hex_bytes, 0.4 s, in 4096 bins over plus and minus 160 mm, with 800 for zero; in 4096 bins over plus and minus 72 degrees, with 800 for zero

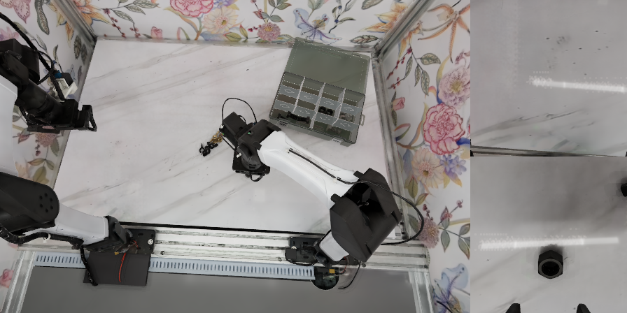R 47 720 196, -1 100 0, 99 1 -11, 38. L -424 594 272, 0 100 -1, 100 0 5, 95. Camera 792, 0 95 31, 100 0 0

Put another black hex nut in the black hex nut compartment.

7D98209CA7FA7EC80995E800800800800800800000
